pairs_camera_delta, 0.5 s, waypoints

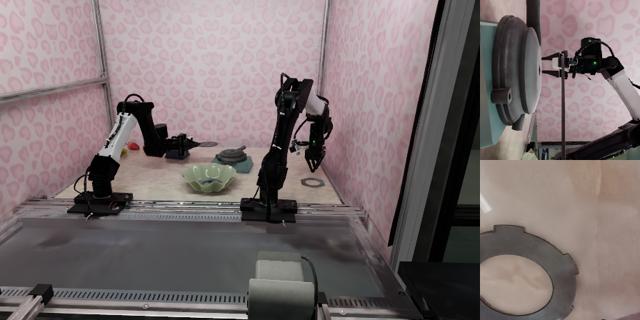R 325 34 1361, 1 95 32, 49 -29 82, 40. L -202 -74 1497, 100 0 -5, -2 -95 -31, 2. Camera 536, 0 -94 -33

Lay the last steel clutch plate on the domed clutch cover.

R: position x=+7 y=+8 z=+3 rotation rx=+0.2 ry=-2.0 rz=+0.8 grip=+1 | L: position x=+0 y=+0 z=+0 grip=-2
